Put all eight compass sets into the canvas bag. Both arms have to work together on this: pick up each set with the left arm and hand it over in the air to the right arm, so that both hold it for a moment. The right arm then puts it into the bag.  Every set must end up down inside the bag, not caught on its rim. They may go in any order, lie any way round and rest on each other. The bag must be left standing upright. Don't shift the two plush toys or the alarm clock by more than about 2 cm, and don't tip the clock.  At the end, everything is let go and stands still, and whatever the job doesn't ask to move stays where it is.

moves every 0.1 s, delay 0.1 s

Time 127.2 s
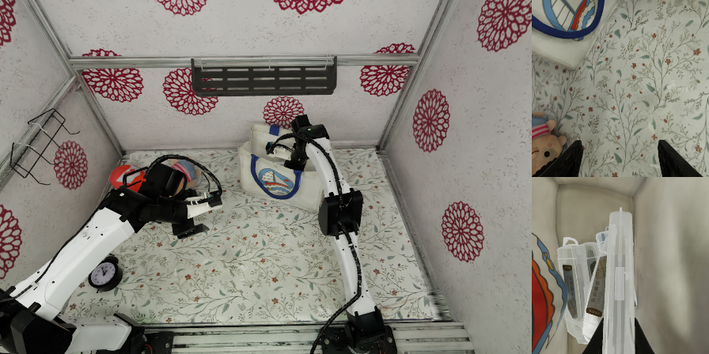C551 R525699420475593528534482592019 L461669352542583537527527408067

R503513492495502496490
R503515492494502496490
R503519491493501496490
R503511494496501497490
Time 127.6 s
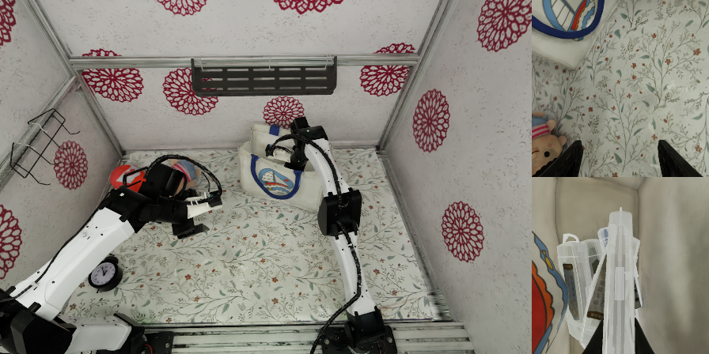C551 R525700419477594526535482592019 L461669352542583537527527408067

R503511495496501498490
R503510495496501498490
R504507495497500498490
R505507495497500498490
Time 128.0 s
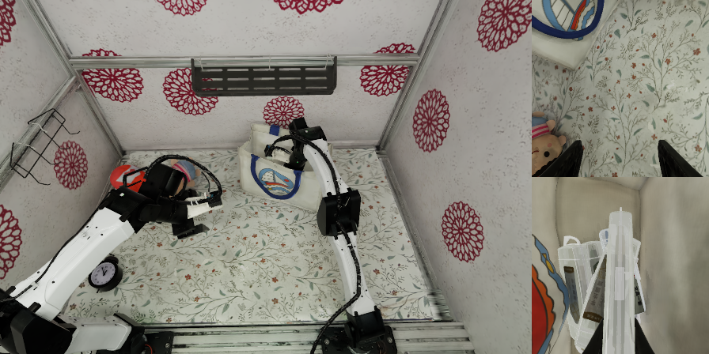C551 R524701419477594526535483592019 L461669352542583536527527408067

R505507495497500498490
R505505495497500498490
R504503495497500498490
R504503495497500498490
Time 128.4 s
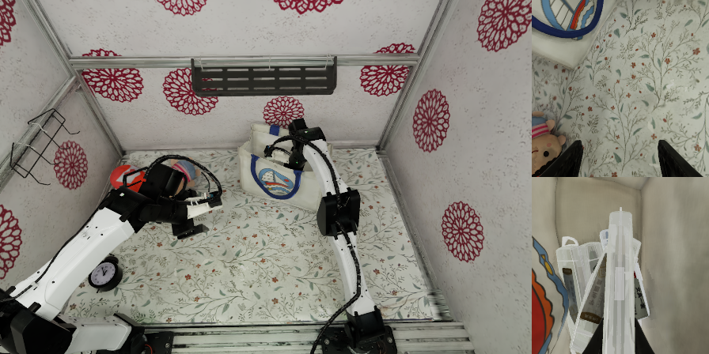C551 R524702419477594526535483592019 L461670351541583536527527407067

R503503496
R502505498499500499518
R501505499499500499518
R499502501500499500513
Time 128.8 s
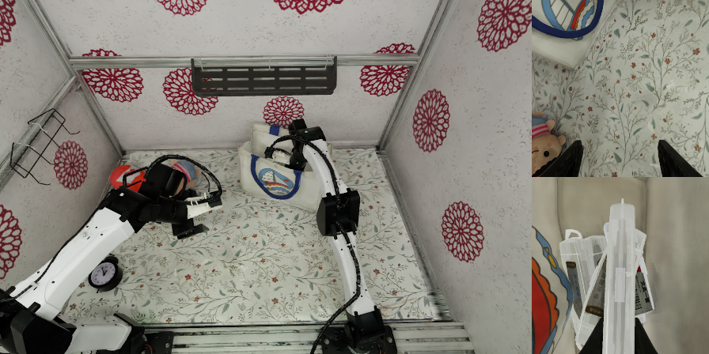C551 R526704417480595522535486593029 L461669352542583536527527407067

R496491504503499503500
R495491506504499504500
R493492507505499504500
R493491507504499504500
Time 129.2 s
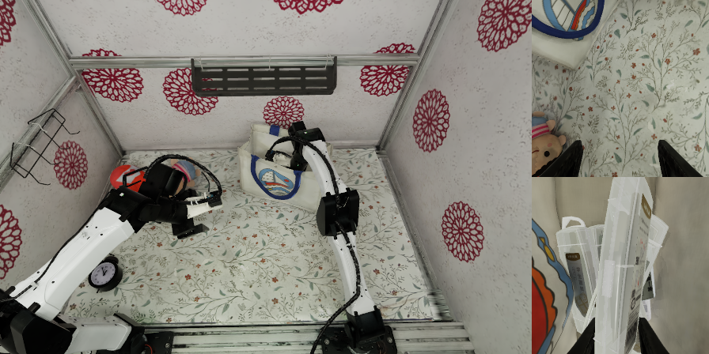C551 R527705416483596520535487593035 L461669352542583536527527408067

R493492507504499504500
R492482509507498506500
R490473510509498508500
R486458511511497512500
